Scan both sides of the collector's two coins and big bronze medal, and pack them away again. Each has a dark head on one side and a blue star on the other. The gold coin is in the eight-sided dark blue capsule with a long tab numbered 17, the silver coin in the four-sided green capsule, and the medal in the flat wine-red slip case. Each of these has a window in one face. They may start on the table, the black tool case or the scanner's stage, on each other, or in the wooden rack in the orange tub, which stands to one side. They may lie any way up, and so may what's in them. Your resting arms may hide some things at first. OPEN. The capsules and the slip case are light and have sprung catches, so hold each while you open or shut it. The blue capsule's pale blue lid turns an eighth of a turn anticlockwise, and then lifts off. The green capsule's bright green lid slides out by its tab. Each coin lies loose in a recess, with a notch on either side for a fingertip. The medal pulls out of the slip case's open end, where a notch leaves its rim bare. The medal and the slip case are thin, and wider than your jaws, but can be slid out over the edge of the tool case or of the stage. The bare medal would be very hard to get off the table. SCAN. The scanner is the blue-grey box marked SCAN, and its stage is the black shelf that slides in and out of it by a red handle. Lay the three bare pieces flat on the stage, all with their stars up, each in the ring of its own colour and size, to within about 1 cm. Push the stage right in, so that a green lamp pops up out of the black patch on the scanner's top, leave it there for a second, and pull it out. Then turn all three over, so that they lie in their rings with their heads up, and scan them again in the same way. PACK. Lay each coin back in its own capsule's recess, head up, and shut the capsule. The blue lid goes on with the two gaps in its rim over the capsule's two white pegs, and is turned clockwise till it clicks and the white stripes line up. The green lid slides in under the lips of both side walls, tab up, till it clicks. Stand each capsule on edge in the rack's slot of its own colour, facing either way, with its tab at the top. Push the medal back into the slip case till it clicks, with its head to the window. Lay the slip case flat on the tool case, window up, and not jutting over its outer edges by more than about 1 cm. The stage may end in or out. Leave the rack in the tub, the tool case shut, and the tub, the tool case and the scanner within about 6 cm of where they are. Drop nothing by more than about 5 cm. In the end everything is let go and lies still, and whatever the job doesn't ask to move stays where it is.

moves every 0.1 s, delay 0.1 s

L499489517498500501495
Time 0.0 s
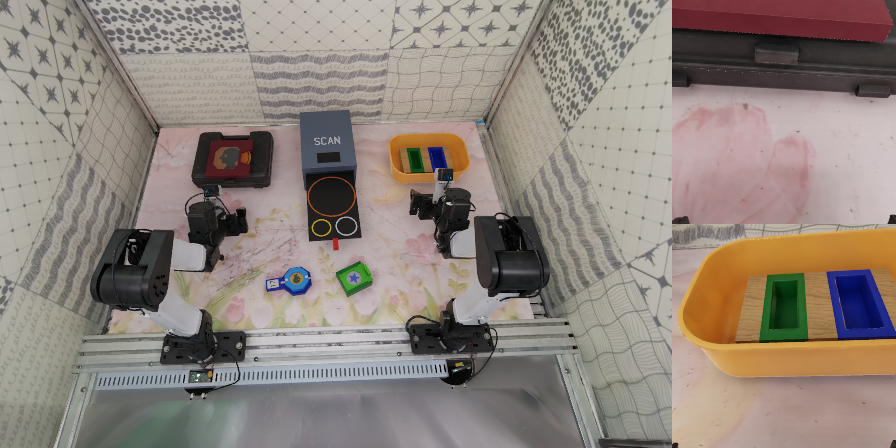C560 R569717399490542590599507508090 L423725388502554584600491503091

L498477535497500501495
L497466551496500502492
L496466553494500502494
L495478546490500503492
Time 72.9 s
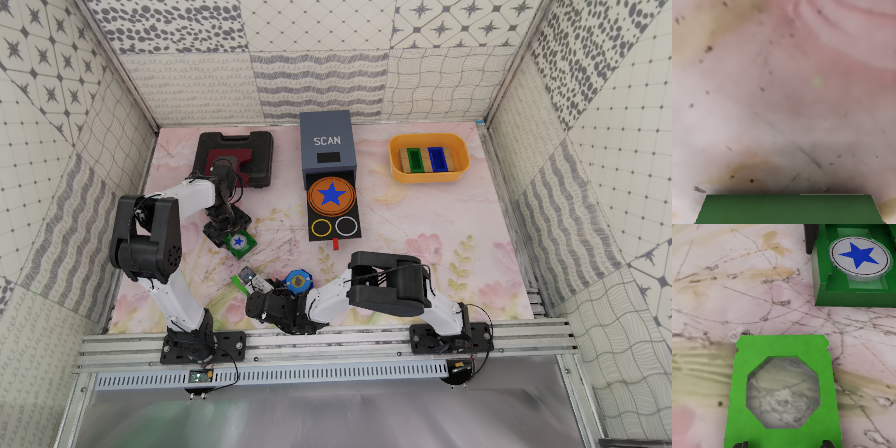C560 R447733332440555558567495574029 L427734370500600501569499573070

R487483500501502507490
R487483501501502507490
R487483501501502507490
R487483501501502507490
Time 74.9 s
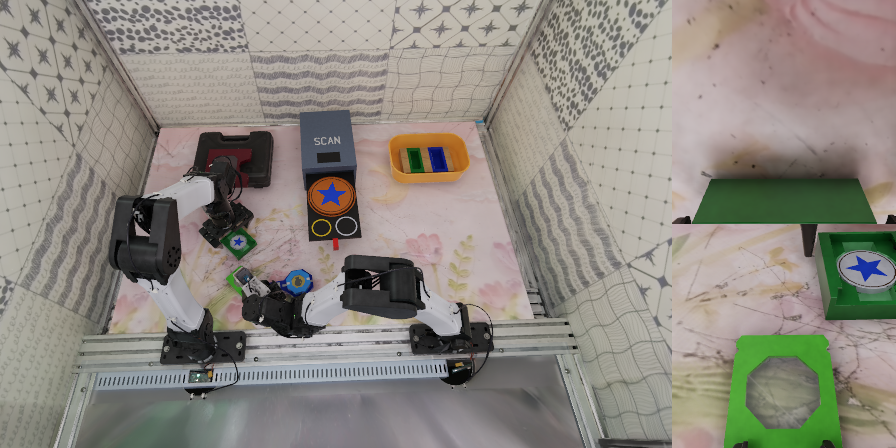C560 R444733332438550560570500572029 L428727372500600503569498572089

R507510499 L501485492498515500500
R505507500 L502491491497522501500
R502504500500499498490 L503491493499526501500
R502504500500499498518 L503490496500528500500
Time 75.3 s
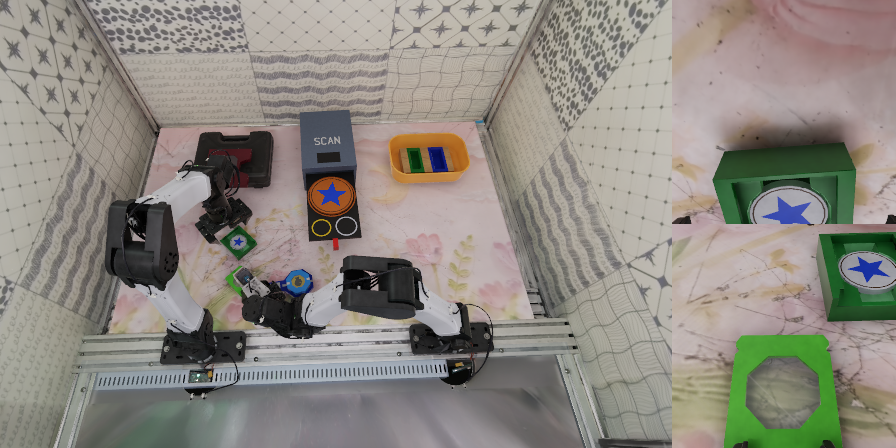C560 R443733332438549560570500572029 L428725370500600500579500561089

R502505500500499498518 L503489497501528500500
R509496493500499498513 L503489498501529500494
R516488486 L503490497501529500494
R523479481 L504489497501530500490
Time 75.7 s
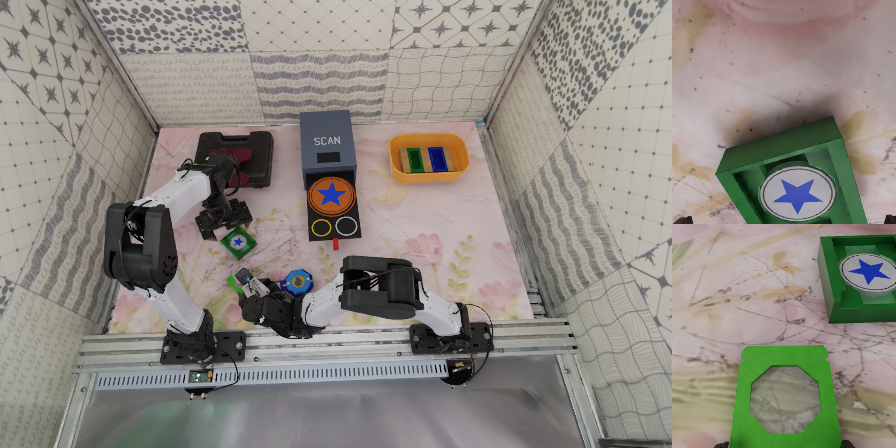C560 R444732331437549561569500572046 L428722369500600500592500539084

R526472480 L504490498501528500494
R520473488 L503491499501522500500
R514482496 L503492499501522500494
R512494501499502498500 L503491498501524500494
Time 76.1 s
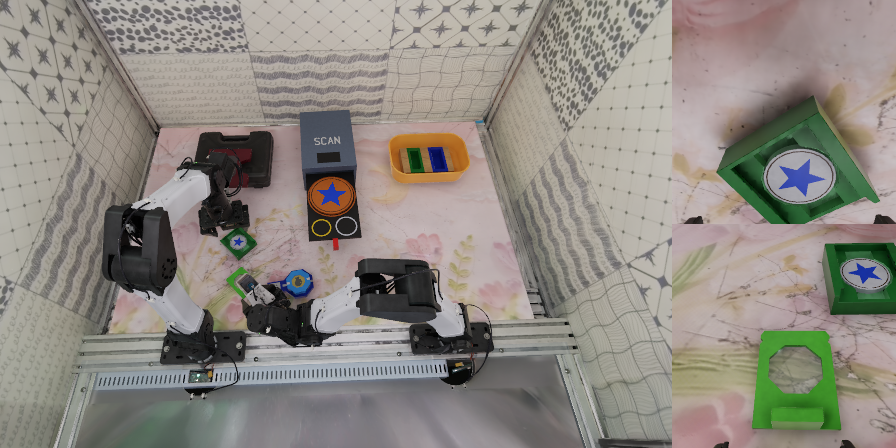C560 R448725325436548560568501573046 L429720369500600499599500514075

R512501502499501496500 L504490498501527500490
R511500501499501496500 L504489499501529500493
R510499501500501497500 L504489499501529500490
R509498501 L503489498501529500493
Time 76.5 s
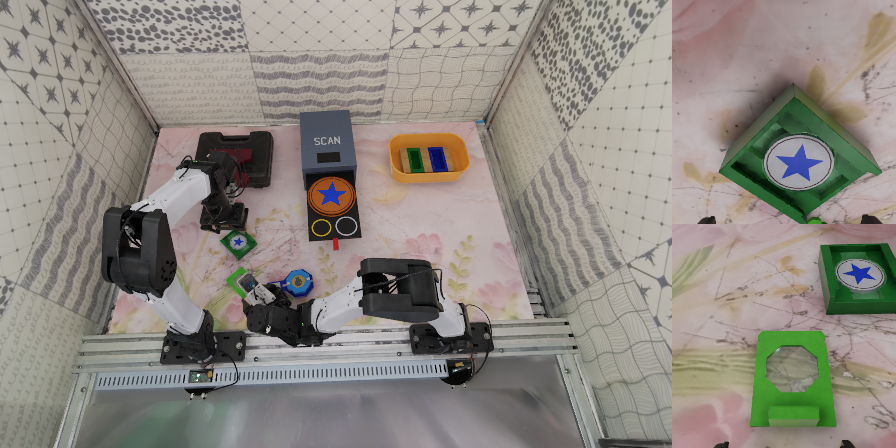C560 R449726325437550560569500572046 L430718368500600499600500492065

R508496501 L503489498501530500490
R504495501 L503489498502530500494
R502496501 L504490498502530500494
L504491498501530500500
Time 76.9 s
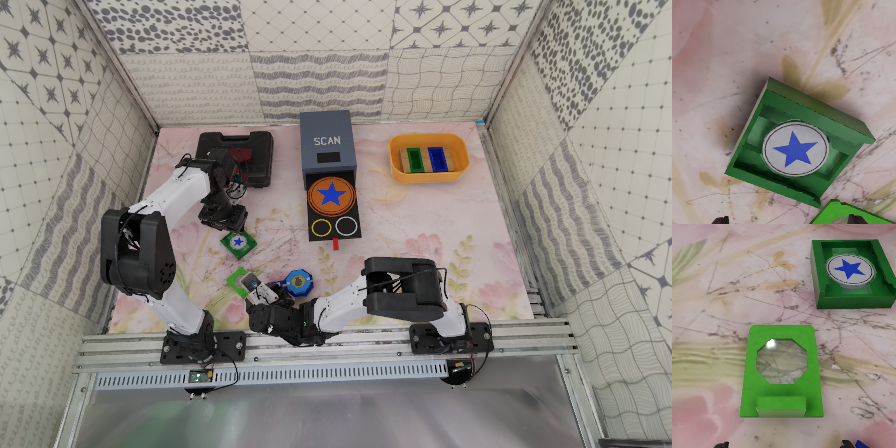C560 R450724325438550560569499572046 L431716367500600499594500465055

L503492499501530500500
L503493500501530500500
L503498499501524500500
L503502499502518500500
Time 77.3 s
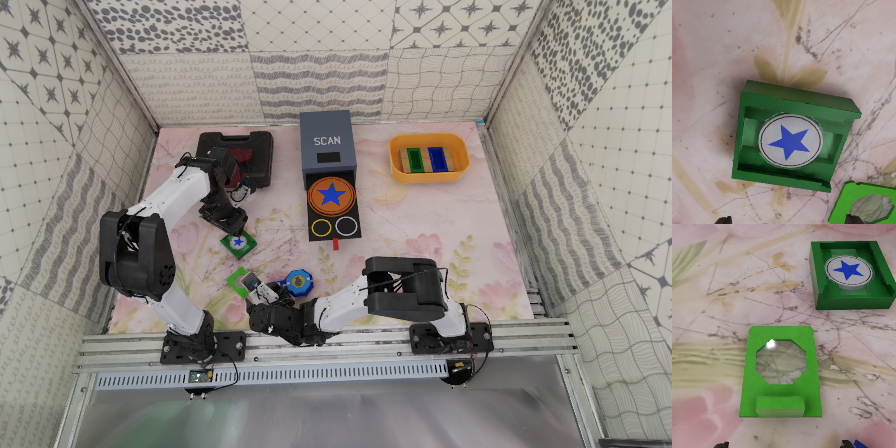C560 R451725325438551560569499572046 L432715367500600499580500440053

L503505500502513500500
L502508499502510500500
L502509499501508500500
L501507499501506500500
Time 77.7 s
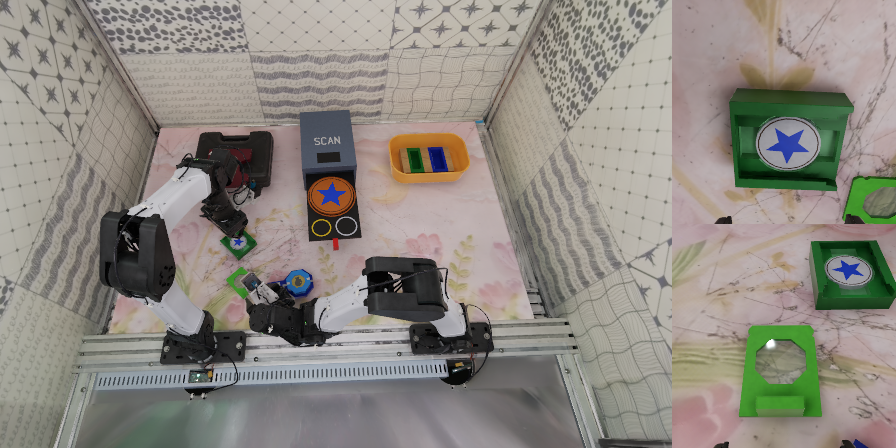C560 R451725325438551560569499572046 L432716366499600499575500434053

L501504500501504499500
L501504500
L501504499
L501504499
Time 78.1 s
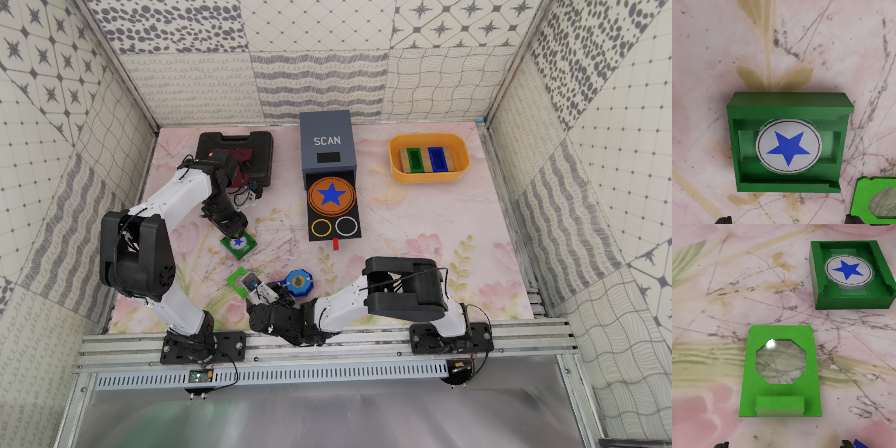C560 R451725325438551560569499572046 L432716367499600500573501432053

L501503499
hold
hold
hold
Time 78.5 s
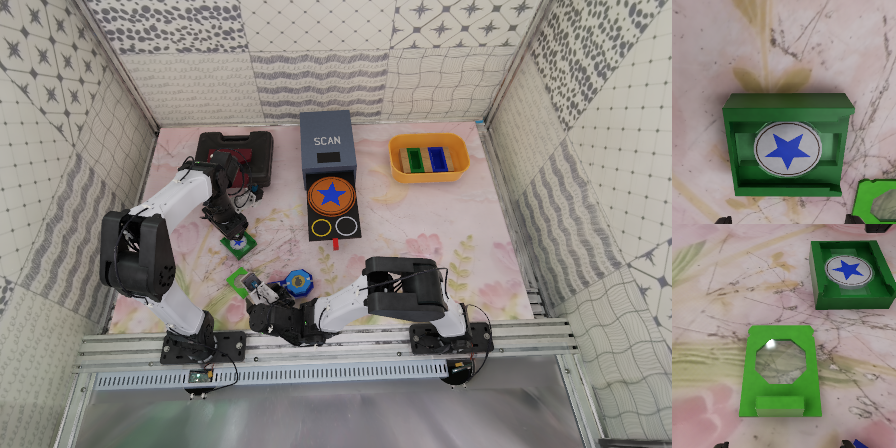C560 R451725325438551560569499572046 L432717366499600500572501431053

hold
hold
L501513498
L501523498498500501500
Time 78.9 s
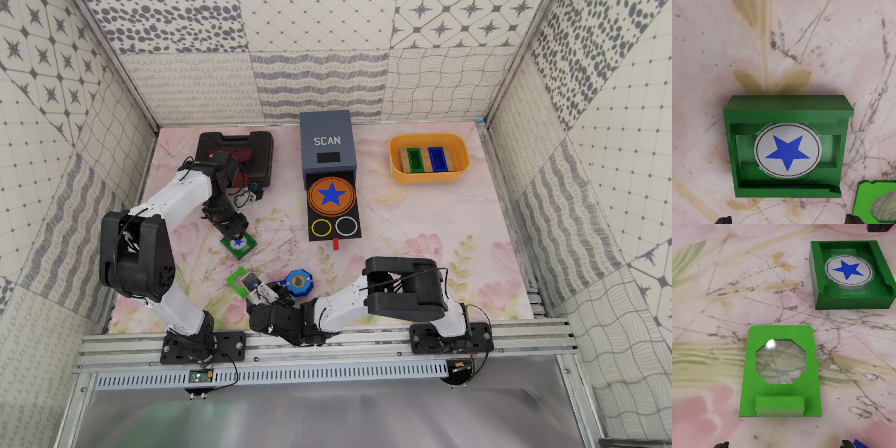C560 R451725325438551560569499572046 L432719366500600500572500431053

L500526498
L501525502
L501526503
L501525502
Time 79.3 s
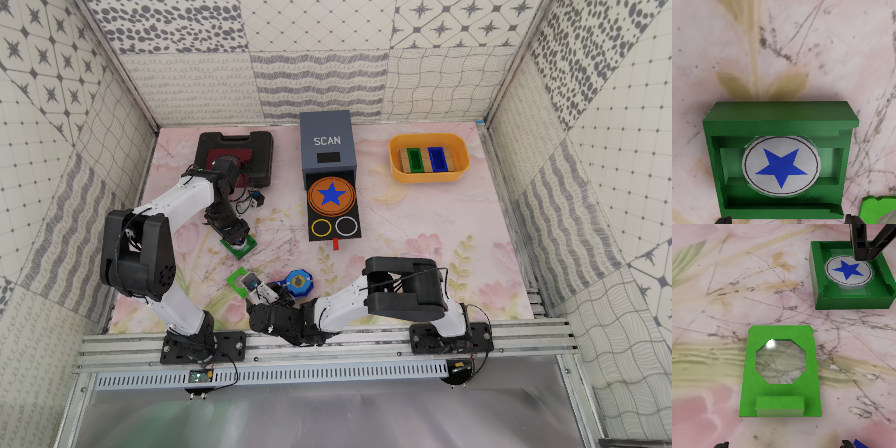C560 R451725325438551560569499572046 L432724365500600500572500431053

L501519502
L501516503
L501515502
L500517501
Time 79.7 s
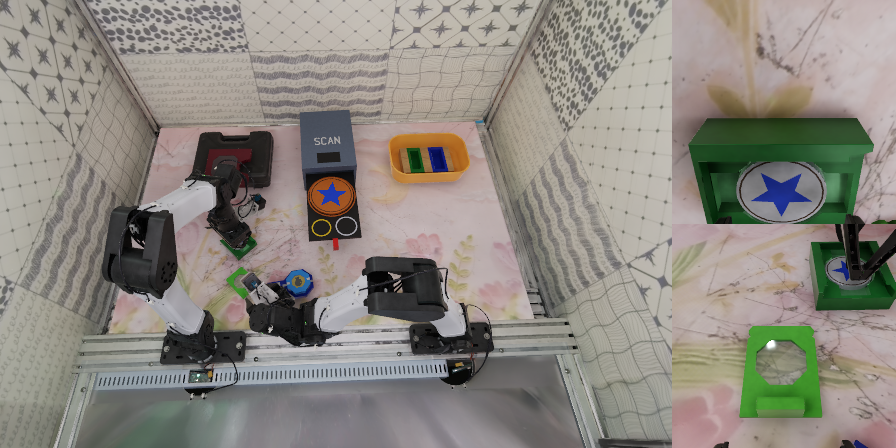C560 R451725325438550560569499572046 L432728366500600501572501431053

L500517499
L500513500
L500510500
L500505501499500501500
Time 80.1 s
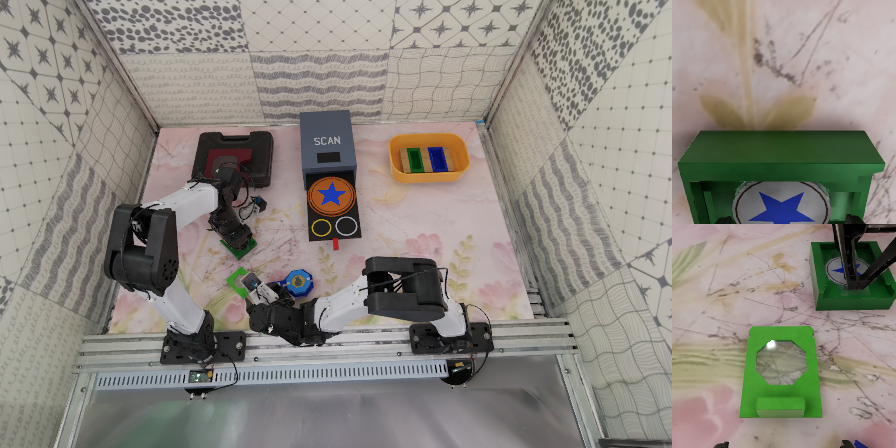C560 R451725325438550560569499572046 L432730366500600501572501431053

L500503501499500501500
L500503500
L500503500
L500503500
L500503500
L500503500
L500503500
L499503500
L499502500
hold
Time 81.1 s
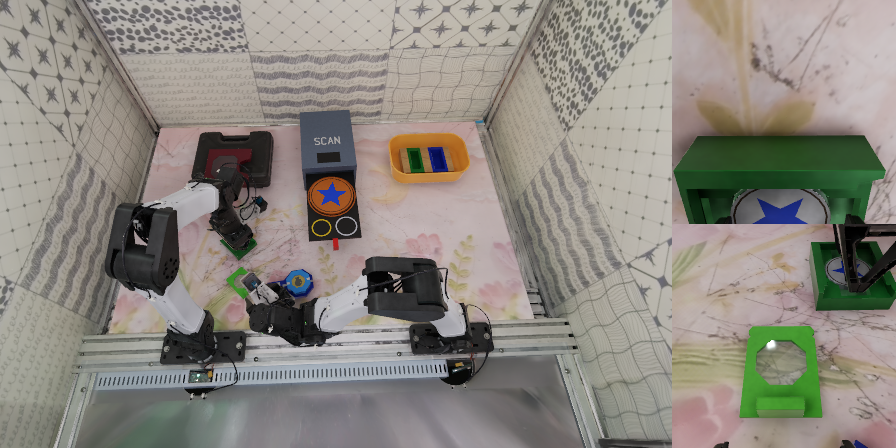C560 R451725325438550560569499572046 L433731366500600500572500431053

hold
hold
hold
hold
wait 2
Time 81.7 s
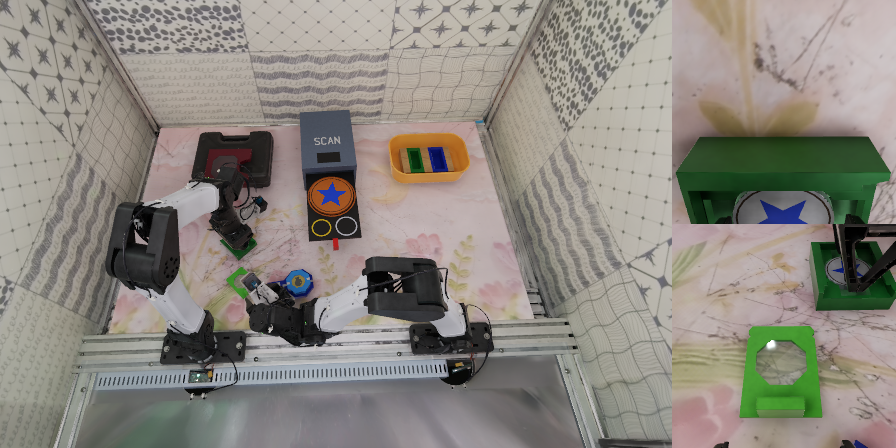C560 R451725325438550560569499572046 L432731366499600500572501431053

L500503500
L499506500
L499507500499499500500
L498508501
L498508501
L498506501
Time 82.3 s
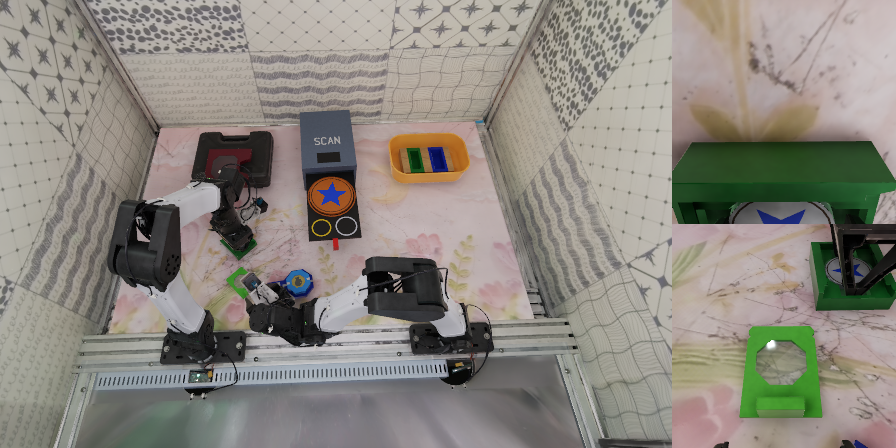C560 R451725325438550560569499572046 L432732366499600499572500431053

L499504500
L499502500
L499501500502500499500
L499501500501500499487
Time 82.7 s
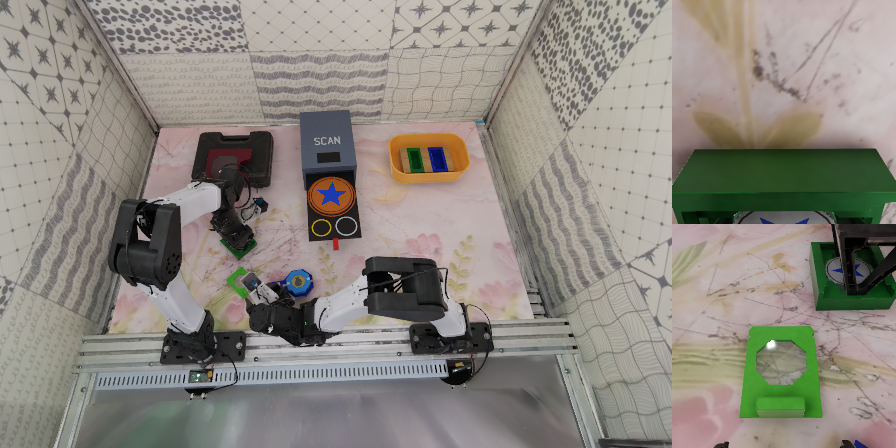C560 R451725325438550560569499572046 L433732366499600500572501431050

L499501499501500499487
L499501499501499499493
L499501499501499499495
L499501499501499499494
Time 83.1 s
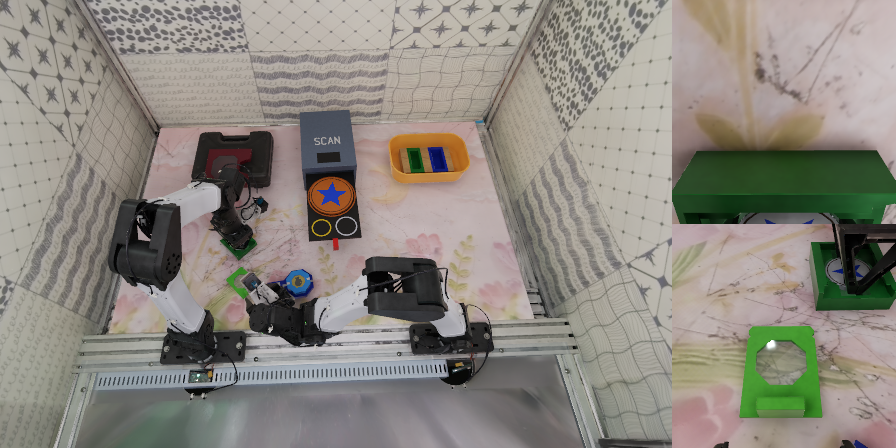C560 R451725325438550560569499572046 L433732367499600500572501431046

L499501499501500499494
L499501499501500499505
hold
hold
L499501498
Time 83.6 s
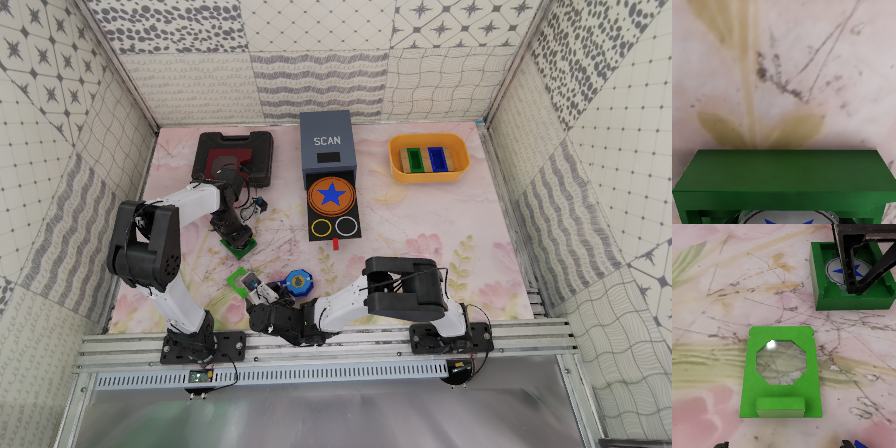C560 R451725325438550560569499572046 L433732367500600501573501431046

hold
hold
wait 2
L503485498
L507468498
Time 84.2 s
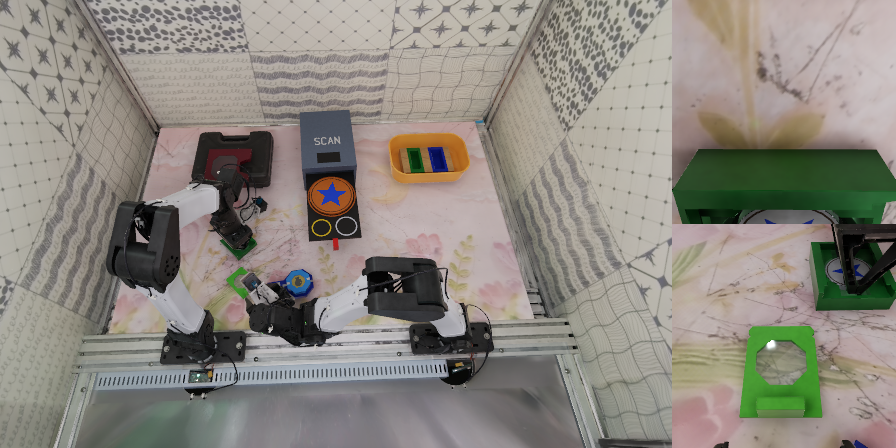C560 R451725325438550560569499572046 L433732367500600502572501431046

L526457499499501500500
L544449503501501500500
L558450502502502499500
L559454497
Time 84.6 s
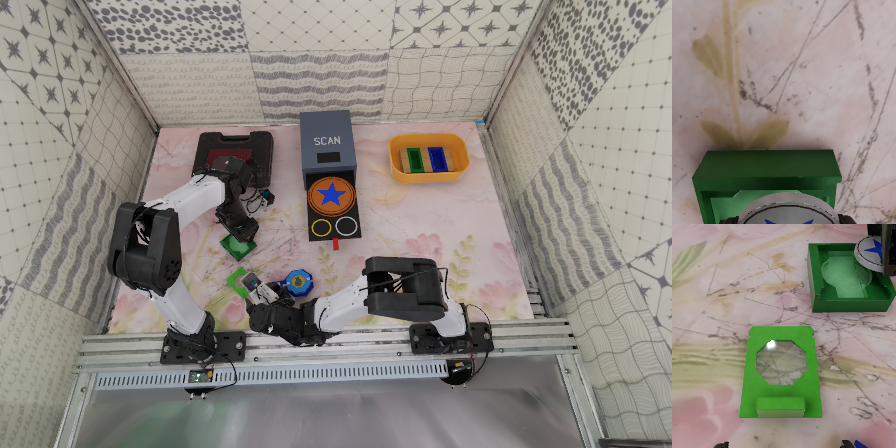C560 R451725325438550560569499572046 L446719369501600504568502427046

L549462494498497500500
L543470495497496501500
L537477494496496501500
L538481495496497502500
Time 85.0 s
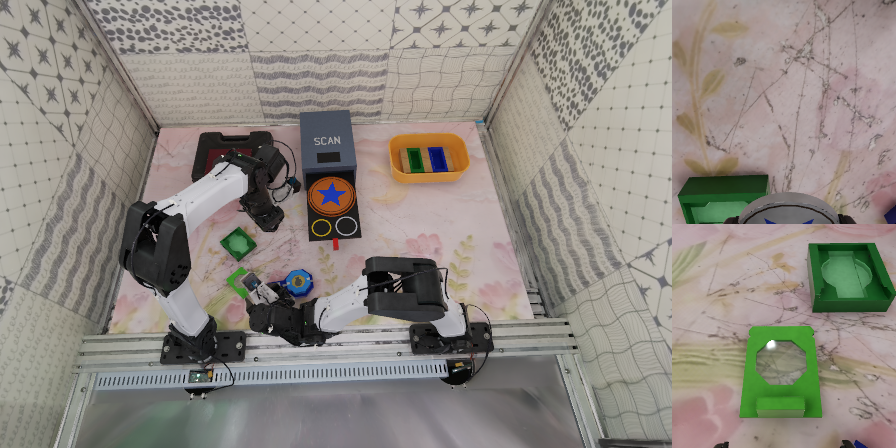C560 R451725325438550560569499572046 L461710369503600504568501427046

L541481496498498501500
L543482497
L543487497
L543491498499498501500
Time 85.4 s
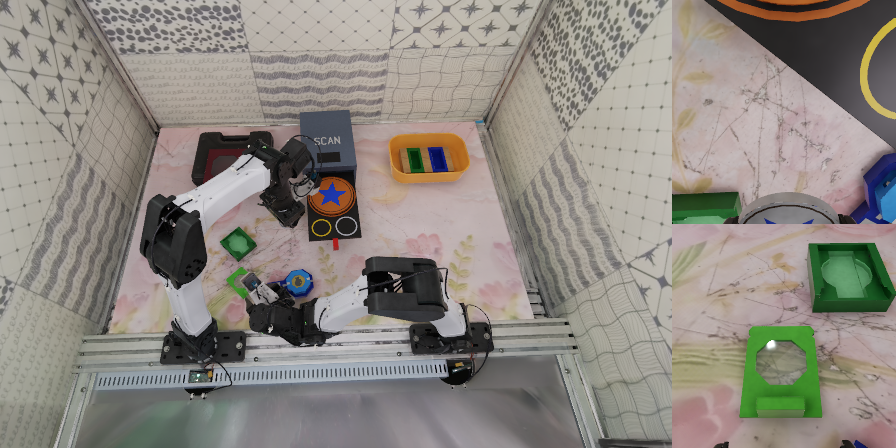C560 R451725325438550560569499572046 L474706370503600504567501426046

L543495499
L544498498499498501500
L545498499
L545499499500499500500
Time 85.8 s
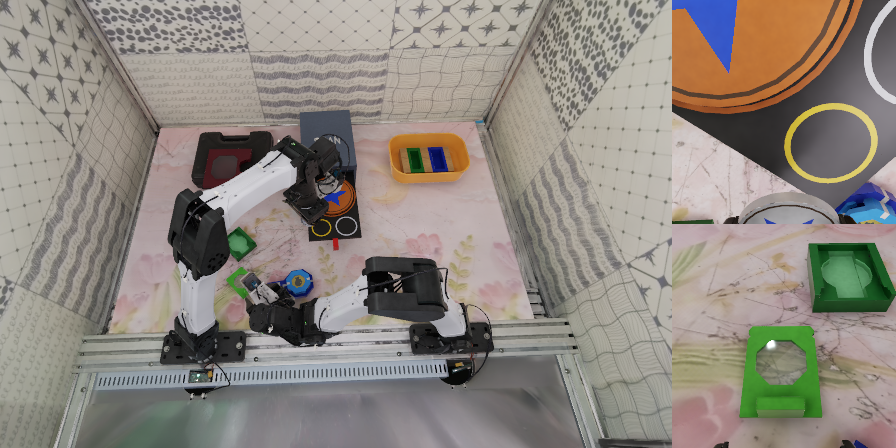C560 R451725325438550560569499572046 L488706371504600504567500426046

L543500499
L537501498
L531501497
L525501496499499502500
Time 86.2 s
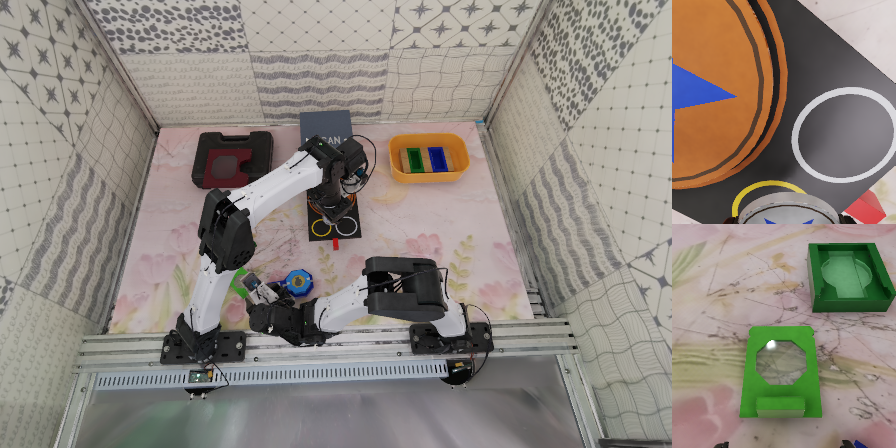C560 R451725325438550560569499572046 L501707373505600505566500425046

L520500496
L513500496
L507503495
L503506495
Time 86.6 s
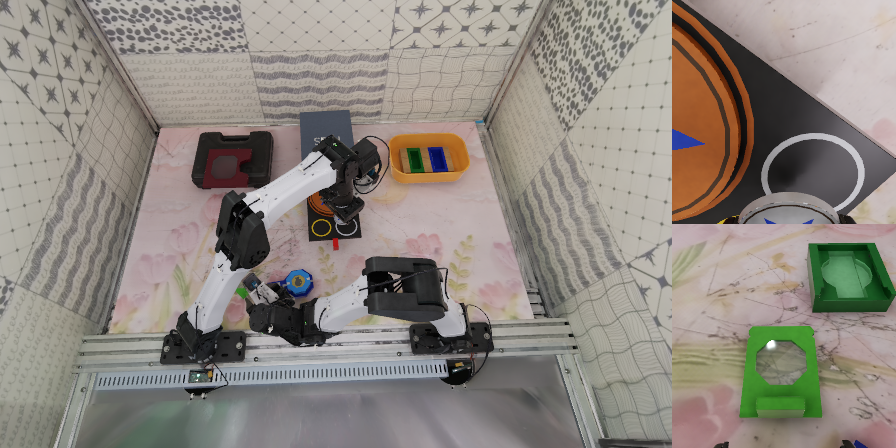C560 R451725325438550560569499572046 L506708373505600504566500425046

L504508496
L505511496
L506512496
L507512497
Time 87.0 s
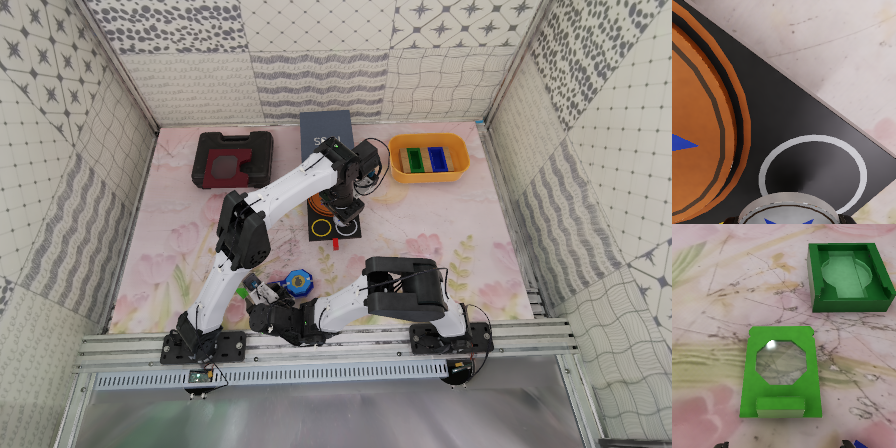C560 R451725325438550560569499572046 L506709373504600503567500425046

L507510497
L507507498
L506505498
L505504497
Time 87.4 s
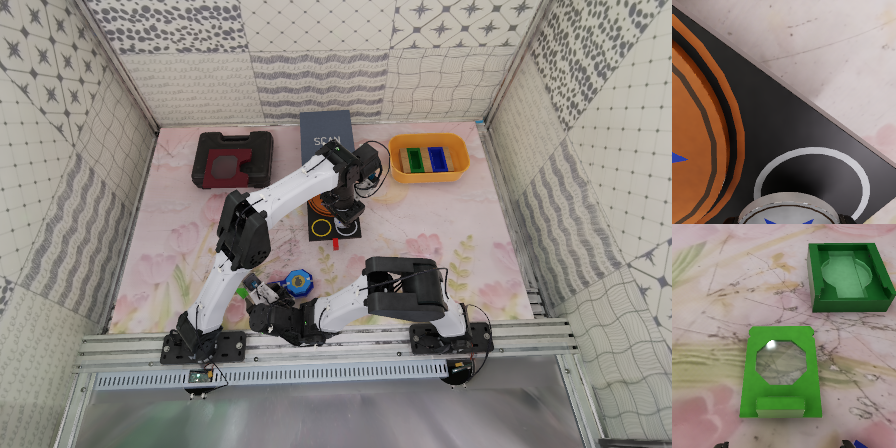C560 R451725325438550560569499572046 L507711373504600504567500425046

L504504496
L504504496
L504504497
L502503499
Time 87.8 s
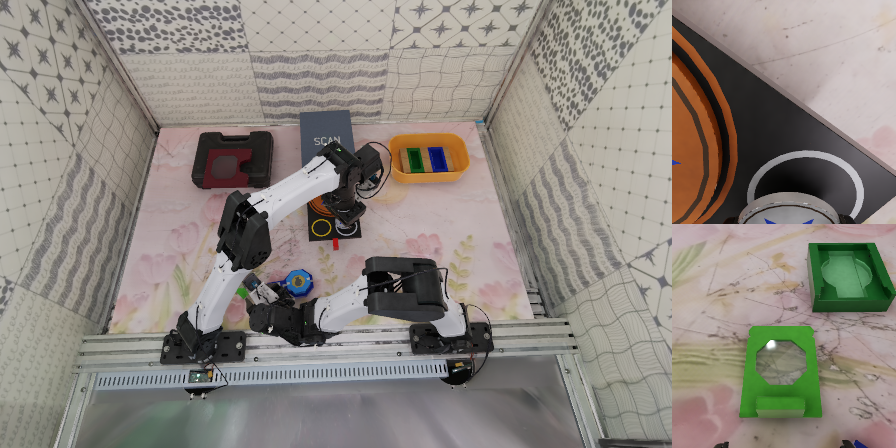C560 R451725325438550560569499572046 L508712372504600503566500425046

hold
L500497502
L500496502
L500496502
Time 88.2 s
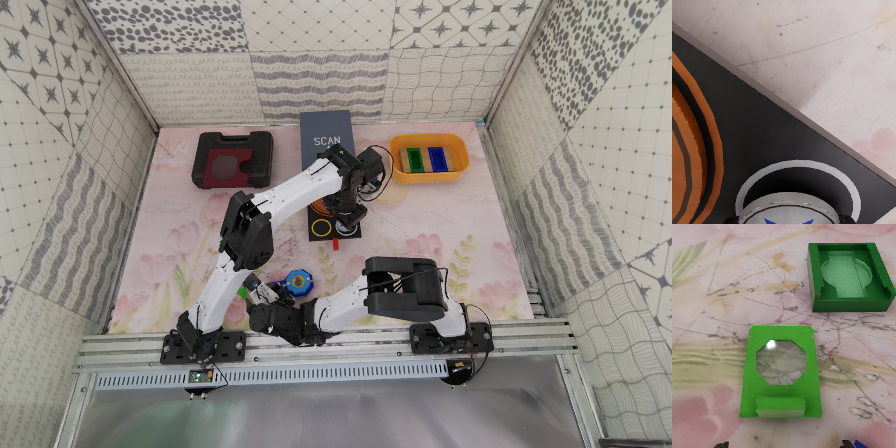C560 R451725325438550560569499572046 L508713371503600503567500426046

L500496502
L500496501
L500497501
hold
hold
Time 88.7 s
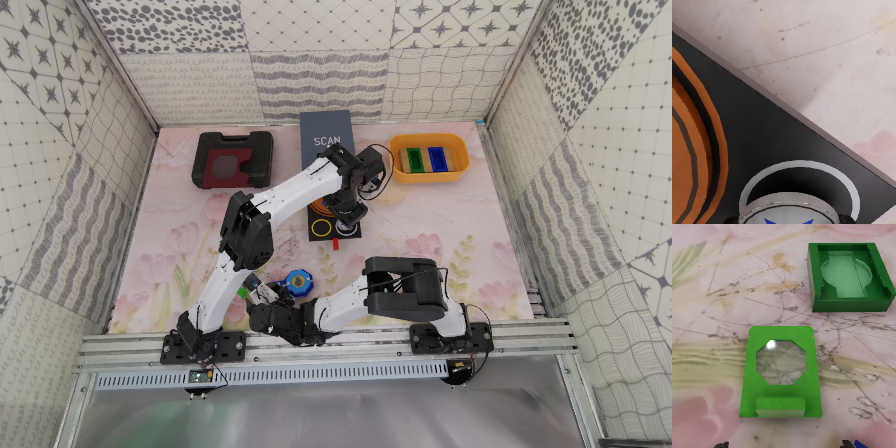C560 R451725325438550560569499572046 L508712372504600504567500426046

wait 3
L500503499
L501505498
L502508497
L502510497
L502508497
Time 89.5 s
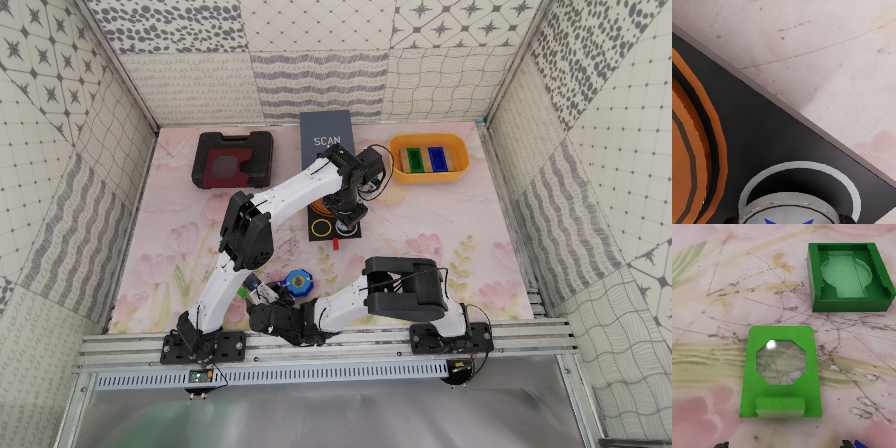C560 R451725325438550560569499572046 L508714372503600503567500426046

L503505498
L502503498
L502502498
L501502497
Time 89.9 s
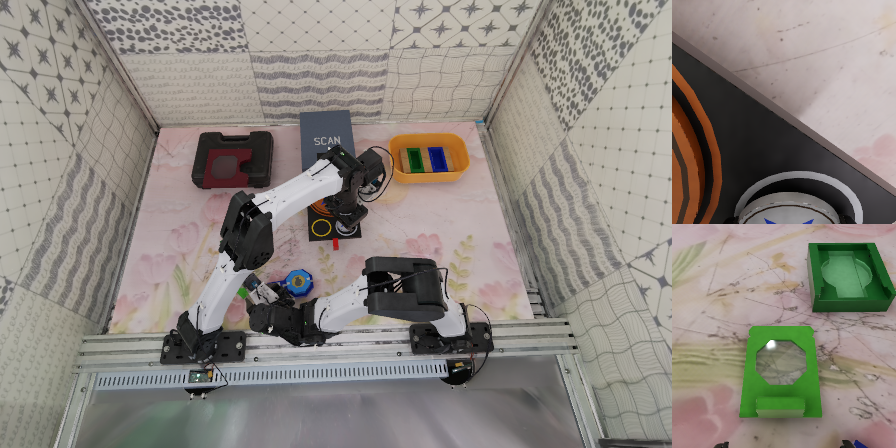C560 R451725325438550560569499572046 L508714372503600503567500426046

L501502497
L501501498
L500500498
hold
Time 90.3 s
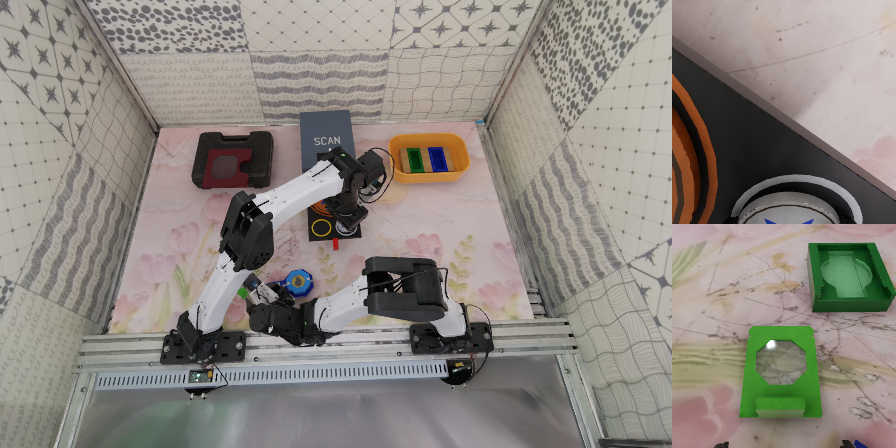C560 R451725325438550560569499572046 L509715371503600504567501426046

hold
hold
hold
R505486502499500500500
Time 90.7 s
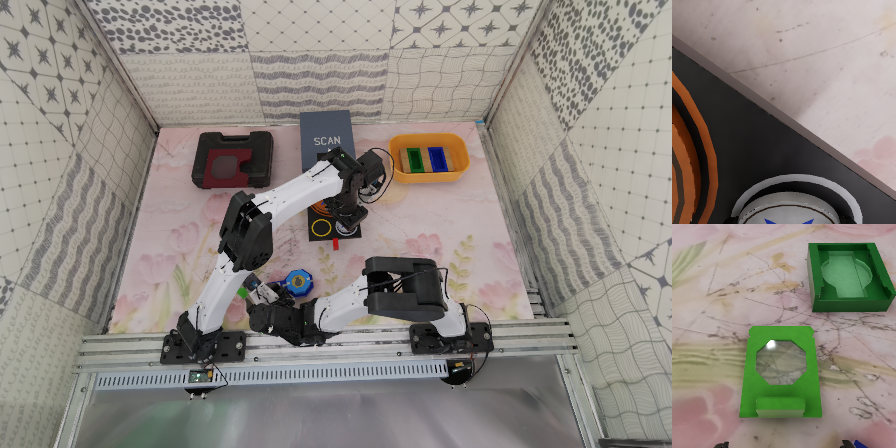C560 R451725325438551560569499572046 L509715371503600504567501426046

R510472504499501499500
R510471504
R520468506497503501500
R532474509495505500500
R542482511494506498500
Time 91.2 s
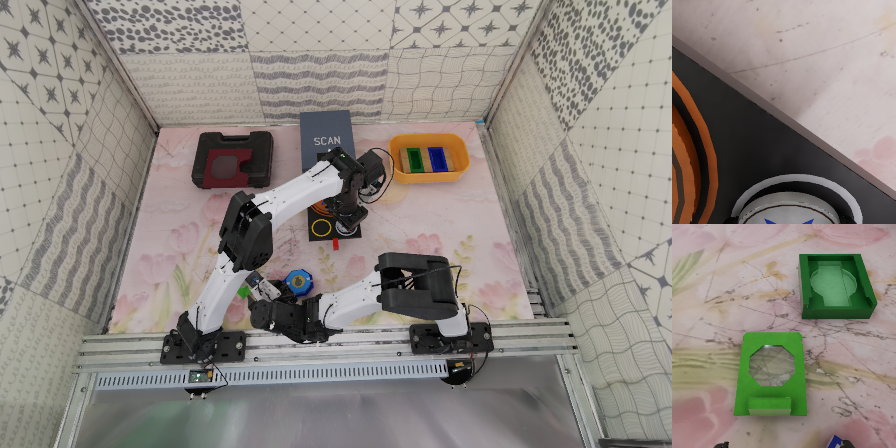C560 R458718327441553561571498570046 L509715371503600504567501426046

R545484511493506498500
R544484510492506499500
R543485508492505499500
R544486508492505499500
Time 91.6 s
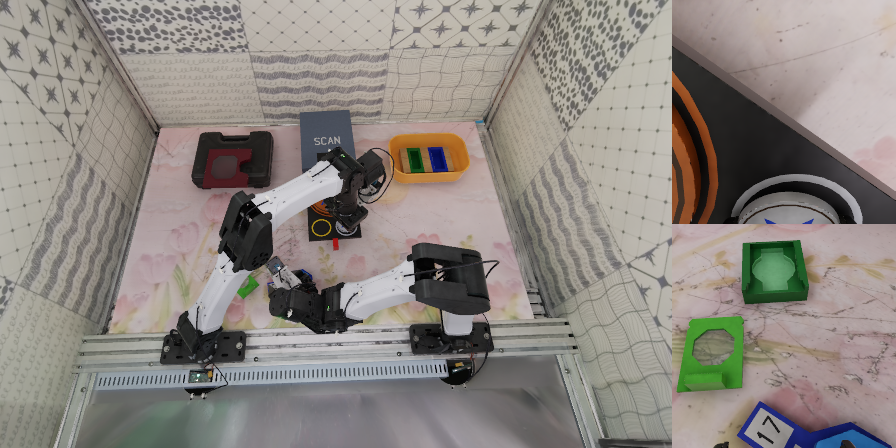C560 R470715332447557562576499565046 L509715371503600504567501426046

R544487507492505498500
R544489507492505498500
R545489507492506498500
R546491507491506497500
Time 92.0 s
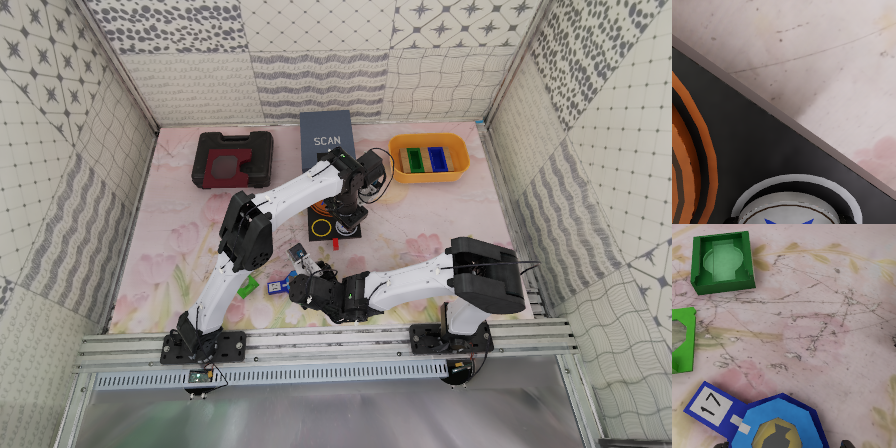C560 R483711336452562562580501560046 L509715371503600504567501426046

R546492506491505497500
R546492506491505497500
R548493505492505496500
R547494504492504496500
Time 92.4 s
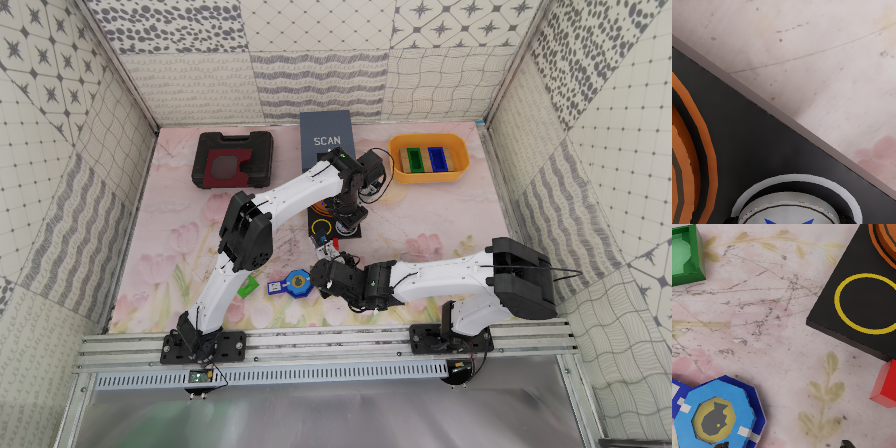C560 R496708340458566562584503554046 L509715371503600504567501426046

R547494504491504496500 L500500500500500500514
R548495504491504496500 L500500500500500500512
R547495503491504495500 L500499501500500499508
R547496501491503495500 L500488502
